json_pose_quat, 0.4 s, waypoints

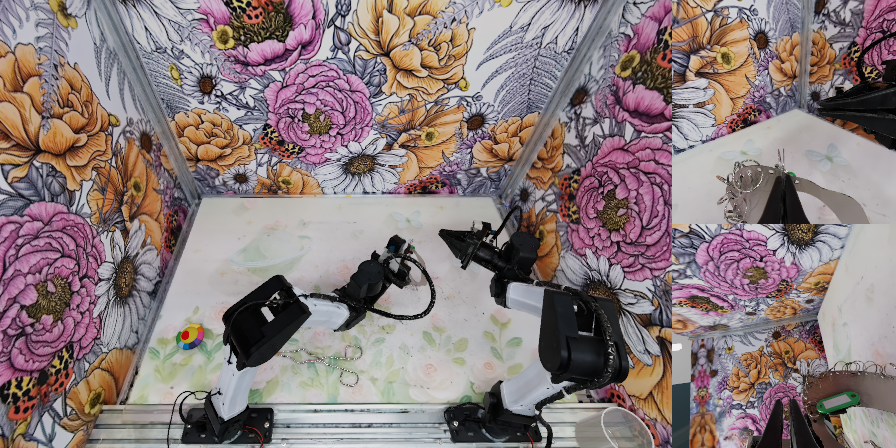R 399 -228 212, 63 77 -3, -16 9 -98, 6. L 364 -126 191, 76 -65 -1, -65 -76 -1, 2. Camera -138 58 886, 65 0 -76, 0 -100 0
{"right": {"position": [0.399, -0.228, 0.212], "rotation": [0.673, -0.653, 0.301, -0.176], "gripper": 0.006}, "left": {"position": [0.364, -0.126, 0.191], "rotation": [0.241, 0.664, -0.251, 0.661], "gripper": 0.002}}

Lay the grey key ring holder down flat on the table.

{"right": {"position": [0.426, -0.287, 0.200], "rotation": [0.567, -0.684, 0.369, -0.274], "gripper": 0.007}, "left": {"position": [0.369, -0.142, 0.173], "rotation": [0.218, 0.723, -0.263, 0.601], "gripper": 0.000}}
